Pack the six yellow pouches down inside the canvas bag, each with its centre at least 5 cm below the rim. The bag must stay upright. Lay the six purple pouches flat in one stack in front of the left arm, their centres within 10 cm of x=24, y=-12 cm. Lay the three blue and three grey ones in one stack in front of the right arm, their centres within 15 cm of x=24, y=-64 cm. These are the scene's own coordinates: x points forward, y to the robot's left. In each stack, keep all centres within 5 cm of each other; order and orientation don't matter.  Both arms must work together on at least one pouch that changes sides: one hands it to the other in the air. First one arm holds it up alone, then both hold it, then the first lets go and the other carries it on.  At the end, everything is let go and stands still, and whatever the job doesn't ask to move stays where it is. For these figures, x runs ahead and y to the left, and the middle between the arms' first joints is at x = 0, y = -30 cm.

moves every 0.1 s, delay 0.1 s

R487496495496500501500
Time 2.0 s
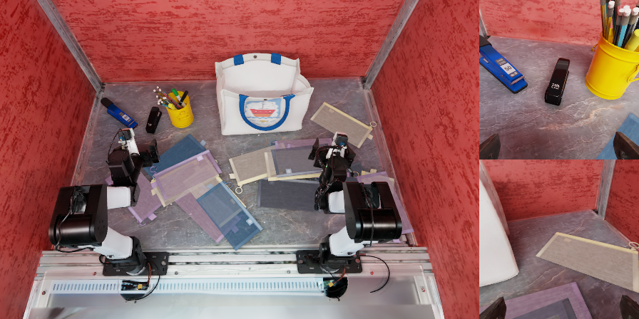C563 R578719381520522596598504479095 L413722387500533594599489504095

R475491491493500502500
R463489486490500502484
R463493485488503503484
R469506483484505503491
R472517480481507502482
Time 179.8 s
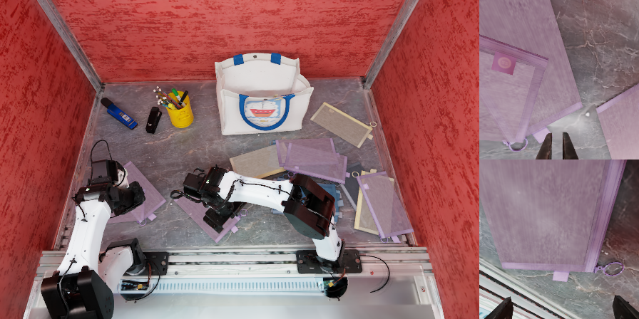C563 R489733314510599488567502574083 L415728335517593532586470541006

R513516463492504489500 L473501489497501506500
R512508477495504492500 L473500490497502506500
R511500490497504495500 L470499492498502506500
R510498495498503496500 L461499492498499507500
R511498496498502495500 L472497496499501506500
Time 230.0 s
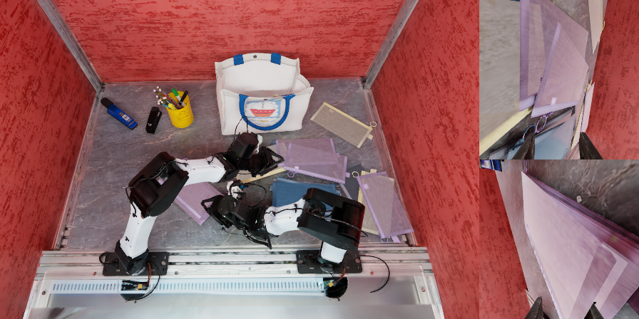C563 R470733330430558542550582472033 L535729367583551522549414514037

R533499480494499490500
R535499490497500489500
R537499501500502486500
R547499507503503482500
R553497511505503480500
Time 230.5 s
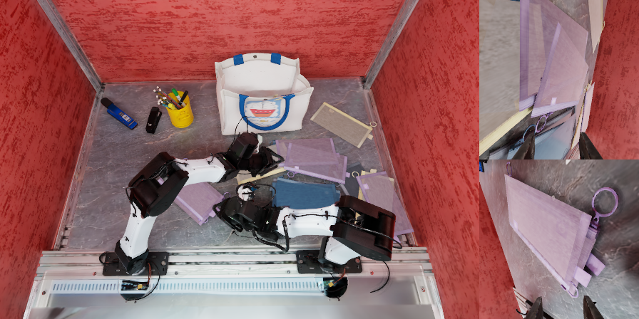C563 R481729325436565540558575470033 L535729367583551522549414514037

R556499513505504478500
R558503513504503476494
R558505513503502476494
R558502514503501476500
R542500509502500482500
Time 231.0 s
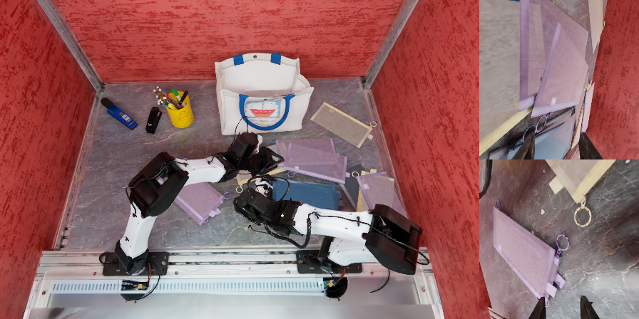C563 R499728331454575547572563470028 L535729367583551522549414514037

R541497508501499483495
R542495509500499483495
R549493513500500482500
R537493508499499486500
R537495506498497486495
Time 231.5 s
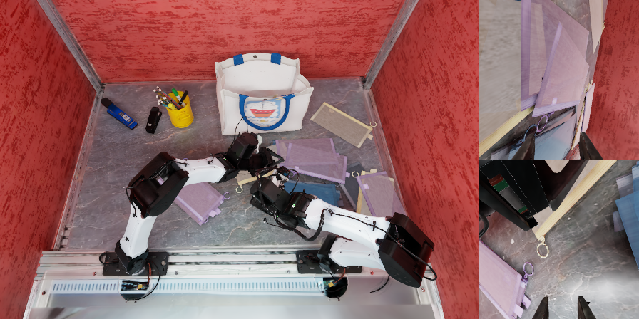C563 R514728336470582548582549469024 L535729367583551522549414514037

R540496507496497485495
R547495510496497485500
R535493505496496488500
R534494502495495489494
R536495503493494489494
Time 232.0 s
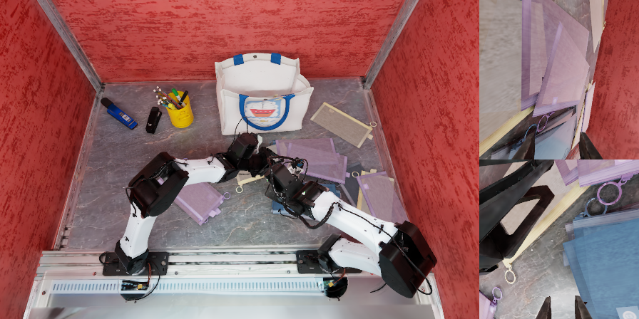C563 R528728341483588545588534467017 L535729366583551522549414514037

R544495507492495488500
R533495503494495491500
R531498501492493491495
R534500502490493491495
R542499506489495490500
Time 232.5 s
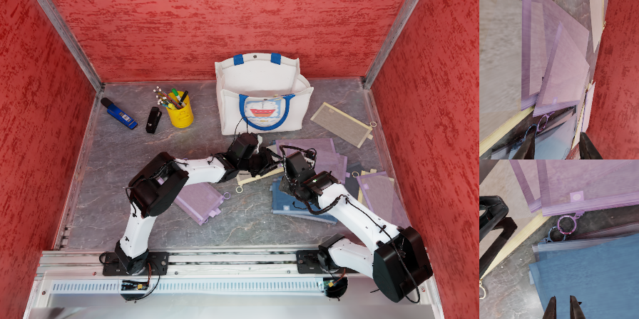C563 R543728345494592539591521465009 L535729366583551522549414514037

R530497503492494493500
R528498501491492494500
R532499502490493495500
R540499506488494495500
R529498502490494496500
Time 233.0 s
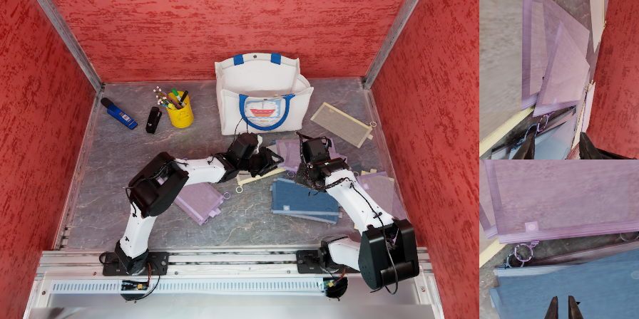C563 R559729350502596529593509464009 L535729366583551522549414514037

R527499502490493497491
R530500502489493498491
R538501505488494499500
R529499502490495499500
R526500501490493501500
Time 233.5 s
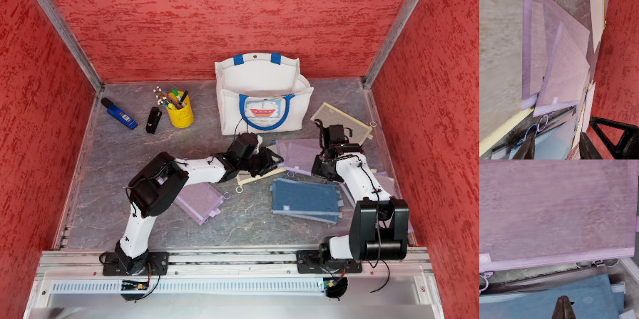C563 R574730355507598518594500466000 L535729366583551522549414514037

R528501501489493502500
R533503504488494502500
R527502500490495502500
R520502498491494503500
R516501496492495504500
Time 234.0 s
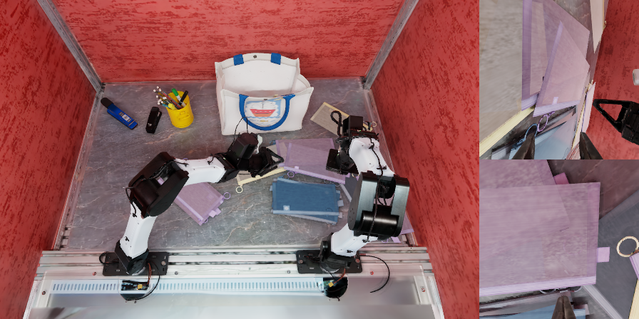C563 R584733359506599510595497470000 L535729366583551522549414514037

R516502497492496504500
R513503496493497504500
R509501496494497504500
R506500495495498504500
R506499495495498504500
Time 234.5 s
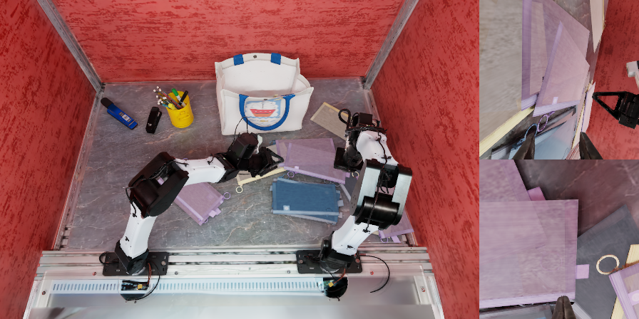C563 R591735361506600505596496473000 L535729366583551522549414514037

R505499495495499505500
R505499495495499505500
R505499495495499505500
R502498493495499504500
R499497492496500504500
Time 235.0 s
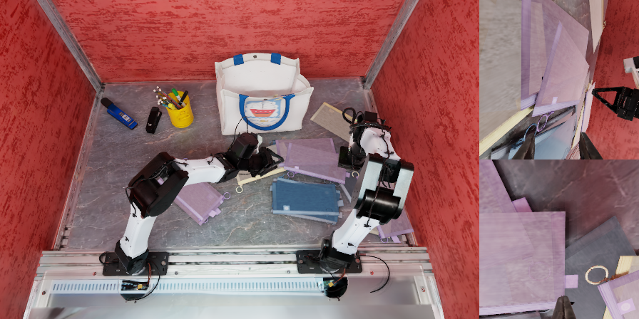C563 R595736362505600503597496474000 L535729366583551522549414514037

R497496491496500504500
R497496491497500504500
R497496492497500504500
R497496492497500504500
R497496493497500504500
R497497495498500503500
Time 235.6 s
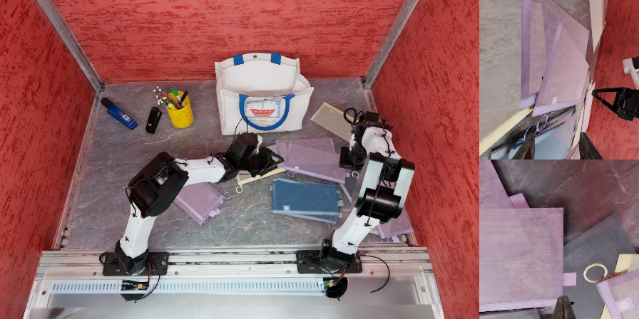C563 R594736360503600500597498475000 L535729366583551522549414514037

R498499497
R499500498
hold
hold
hold
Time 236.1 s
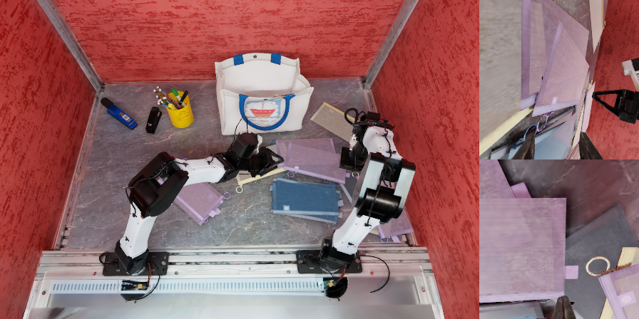C563 R594735359501600499597499475000 L535729366583551522549414514037

hold
R501510502501502499500 L500501504
R501519502 L500501508499501500500
R501520502 L500501508
R500520499 L507502506
R500516500 L512503506500501500500
R500512500 L514506506
R500510499 L514512506
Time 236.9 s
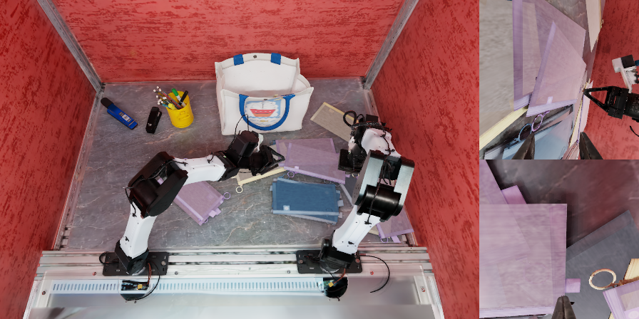C563 R594740360501600500597499475000 L536726368584549521548413513037

R499508498 L509519504
R499507497 L506522501498500503500
R499511496 L504520501498500503500
R498514496 L504517502
R499514496 L504517502
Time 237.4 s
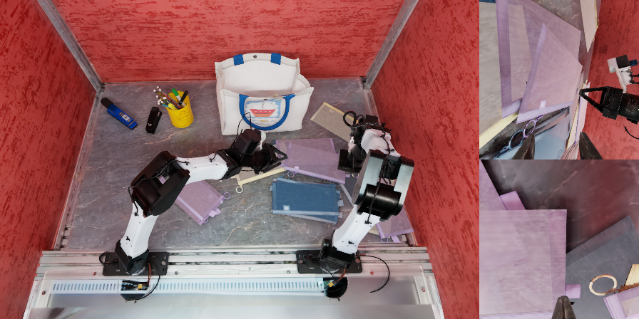C563 R594741360501600500597499475000 L538726368584549521548413512037

R499512497 L504517502
R499511498 L503515502
R499512497 L502508501
R498511496 L501501502
R498511496 L501497502
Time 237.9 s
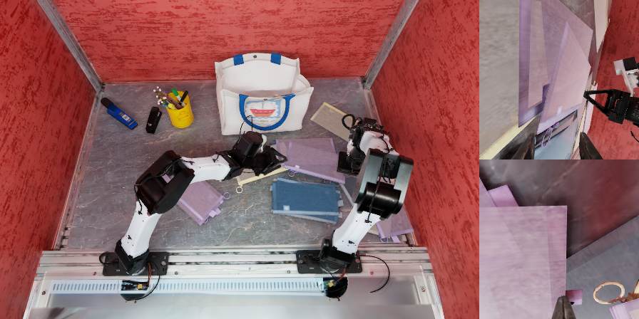C563 R594743360501600500597499474000 L538731368583552520550414514037

R498510496 L500497502
R499510496
R498510496
R499510496
R498510496
R498510496
R499510496
R499510496
R499510496
R498510496
R498510496
R498510496
R498495496
R498480496
R500478506
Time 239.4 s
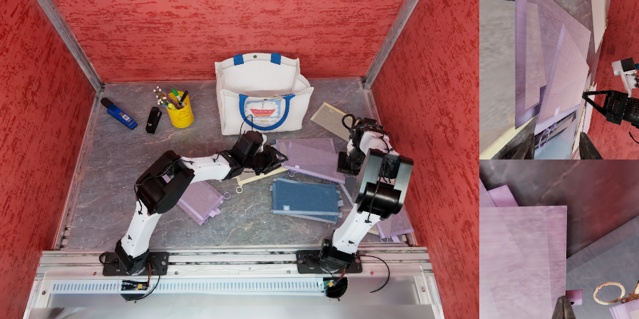C563 R594743359501600499597499474000 L538731369583551520550414514037

R502479516
R504483521
R501494512
R500500505497501501500
R500500504497501501500
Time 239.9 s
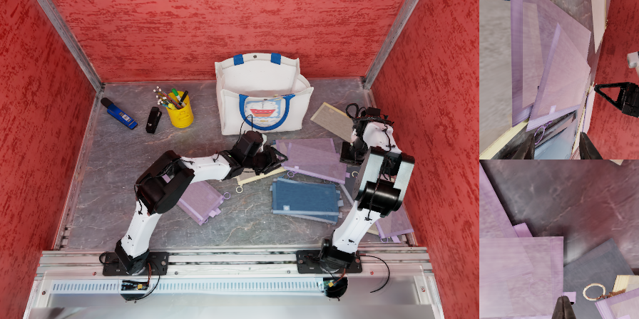C563 R596737366501600501596499474000 L538731369583551520550414514037

R501497508
R501496510
R500497509
R500498508
R500498508
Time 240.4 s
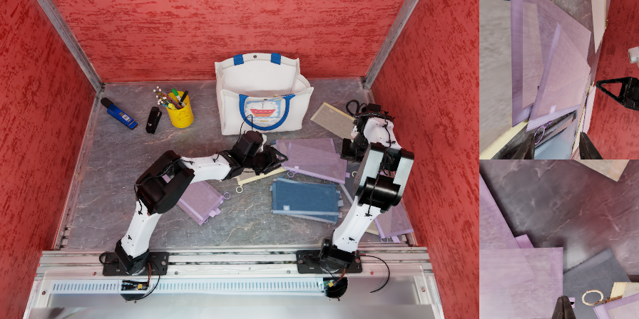C563 R597736370501600501597499474000 L538731369583551520550414514037

R499499505
R499499503
hold
hold
R498500501
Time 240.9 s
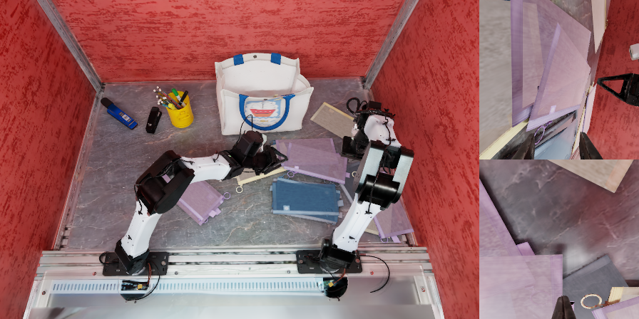C563 R597736371501600500597499474000 L538731369583551520550414514037

R498500501
hold
hold
hold
hold
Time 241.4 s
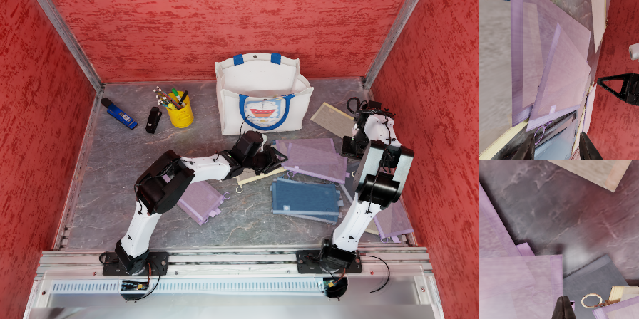C563 R597736371501600500596499473000 L538731369583551520550414514037

R498508501 L493491500
R498515501500501500500 L487484501
R498516501 L486483500
R499516500 L495486500
R499514499 L504495499500501500500
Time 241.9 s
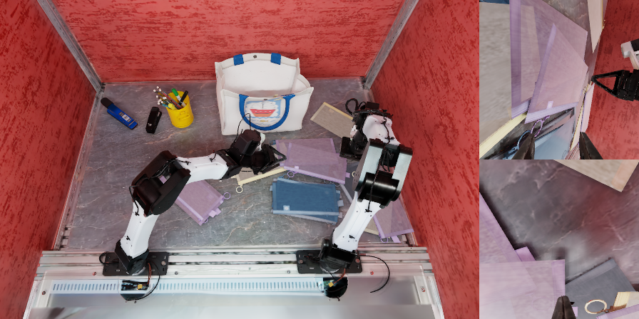C563 R597739371500600499596499472000 L536726369584550521549414513037

R499510499 L508505497
R499508499 L510506500
R499506499 L509506501
R499506498 L507509500
R499509498 L503514499497501502500
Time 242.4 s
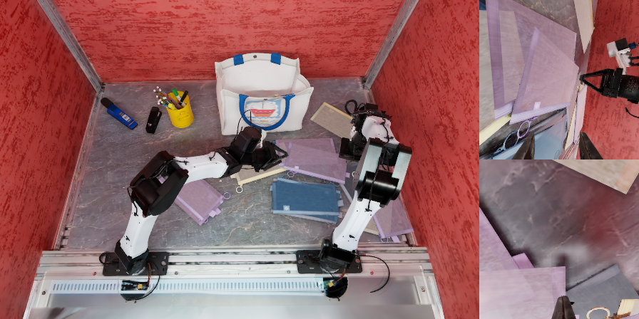C563 R597740371501600499596499471000 L538724369585548521547413511037

R499512498 L502516499497500503500
R499512498 L502516499497500503500
R499511498 L502515499497500503500
R499511498 L502513499497500502500
R499511497 L501507499
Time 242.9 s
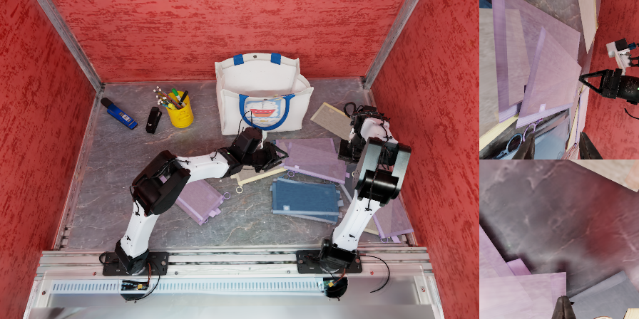C563 R597743371501600499596499471000 L538727369584551520549414513037

R499510497
R499509497 L501497501
R499509497 L501497501
R499509497
R499509497
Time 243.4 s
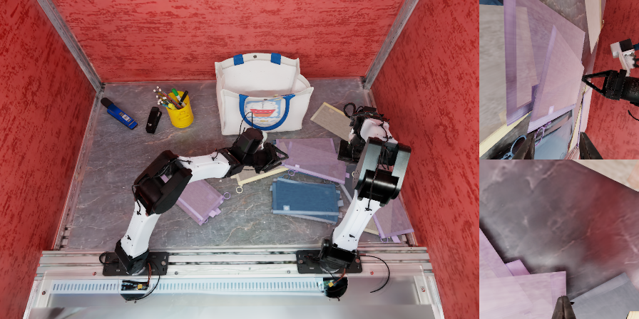C563 R597744371501600499596499471000 L539728369584551520549414513037

R498508497
R499509497
R499509497
R499508497
R499509497
R498509497
R499509497
R499509497
R499509497
R499509497 L497515501501501500500
R498509497 L495529503
R499509497 L494532503
R498509497 L497530498500502501500
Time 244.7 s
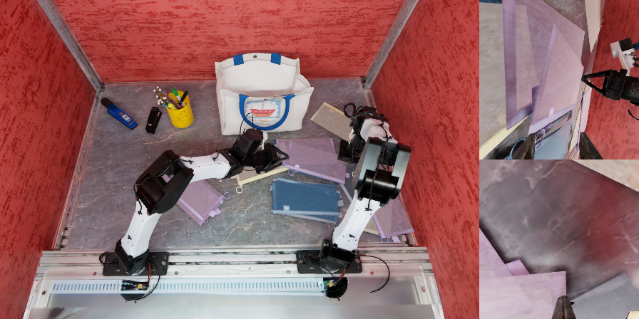C563 R597744371501600499596499471000 L539732369584551519549414513037

R499509497 L501518498
R499508497 L505505501503502499500
R498509497 L507503502503502499500
R498509497 L509502504
R498509497 L512502505
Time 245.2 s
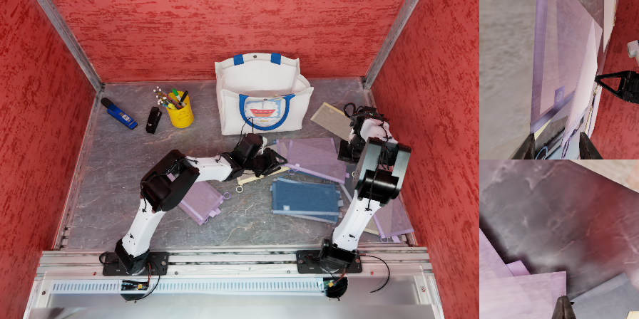C563 R597743371501600500596499471000 L539736369584551518550414514037

R498509497 L514501504
R498509496 L516501503
R497509496 L520502502
R497509496 L523504502
R497508496 L515506502
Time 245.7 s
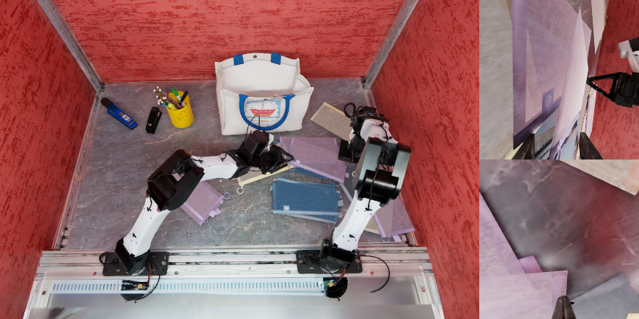C563 R597744371502600500596498471000 L547734371586548518547412510037

R497508496 L505507502498498504500
R497508496 L495512503498497504480
R497507496 L491514505498497503479
R497507495 L491514505499497502472
R497508495 L491515502500498502482
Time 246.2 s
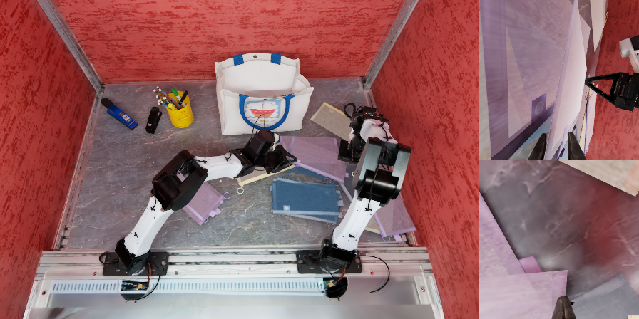C563 R597744371502600501596498471000 L550733371586547517546412510012

R496499495 L491518499499498504489
R495490494498499502500 L484534496494496511495
R498476493498499502500 L484528495493496511500
R501463494 L485517495494496509500
R504452495 L492497495495497505500
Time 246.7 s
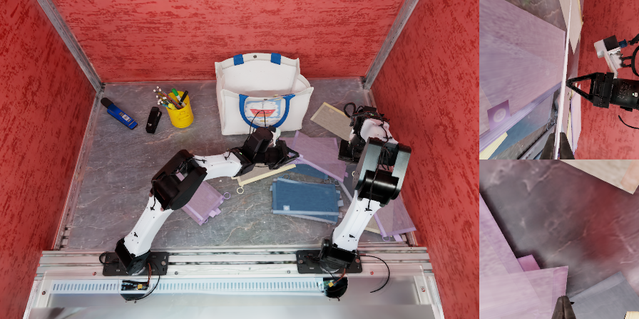C563 R597742370501600498596499471000 L551728373590540518539408506005

R506445497 L498478494496498501496
R505455495 L499472495497498500496
R504468493 L499469495
R503480492 L499468497
R503485494 L499467499501498499497
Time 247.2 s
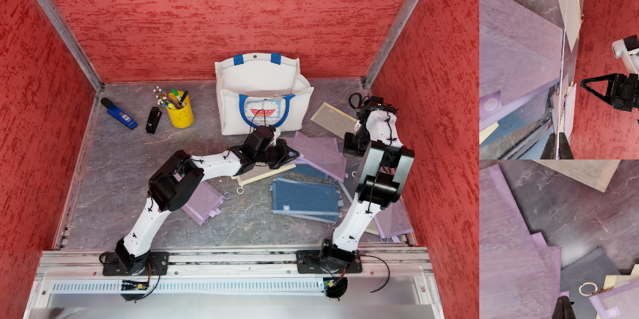C563 R597732371500600498596499471000 L551724371589542517540409511004

R504485497 L499466501502498498497
R504485499 L499466501503498497497
R504485500 L500464502503499496497
R503488502 L500463502504499496497
R501493502 L501461502504499496497
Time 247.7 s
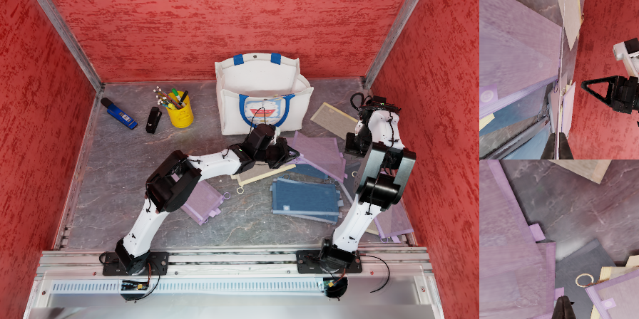C563 R598728370501600499596499472000 L551722371589543517541410512004

L500462502504499496497
R500502500 L500465502504499496497
R500502500 L500468502504499496497
R500502500 L500471502503499496497
R500502500 L500472502503499496497
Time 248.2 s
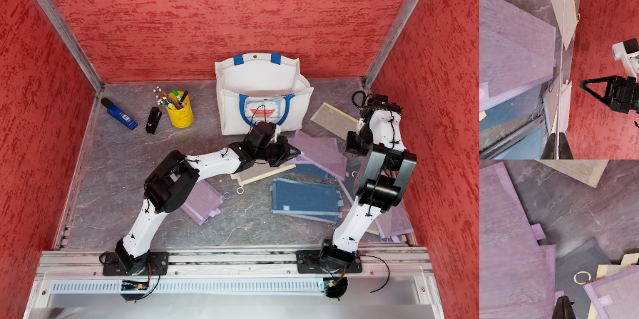C563 R598727370501600500596499473000 L551720371589542517541409512003

R500502500 L500471502504499496497
L500473502504499496497
L501480502503499497497
L501491502
L500502501
